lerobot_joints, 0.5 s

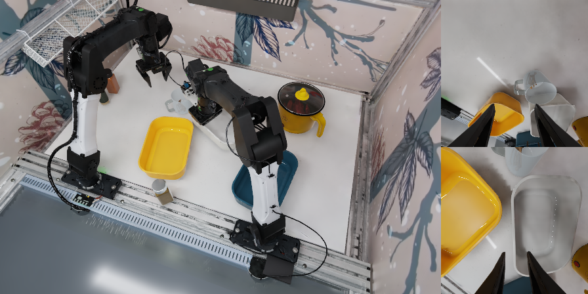R joints 47 111 94 -58 3 -15, 300 -2 124, 21 15 -97, 86 -50 11, 35. L joints -11 121 117 -87 1 -63, 395 227 153, -2 -1 -100, 79 -61 -1, 60. Camera -252 -246 842, 53 18 -83, 33 -94 0
{"right_j1.pos": 46.5, "right_j2.pos": 110.6, "right_j3.pos": 93.5, "right_j4.pos": -58.2, "right_j5.pos": 3.4, "right_j6.pos": -14.9, "right_grip.pos": 37, "left_j1.pos": -11.3, "left_j2.pos": 121.3, "left_j3.pos": 117.1, "left_j4.pos": -86.8, "left_j5.pos": 0.8, "left_j6.pos": -62.6, "left_grip.pos": 64}

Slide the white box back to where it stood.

{"right_j1.pos": 46.5, "right_j2.pos": 112.8, "right_j3.pos": 92.4, "right_j4.pos": -58.8, "right_j5.pos": 4.8, "right_j6.pos": -15.2, "right_grip.pos": 36, "left_j1.pos": -11.3, "left_j2.pos": 121.3, "left_j3.pos": 117.1, "left_j4.pos": -86.8, "left_j5.pos": 0.8, "left_j6.pos": -62.6, "left_grip.pos": 64}
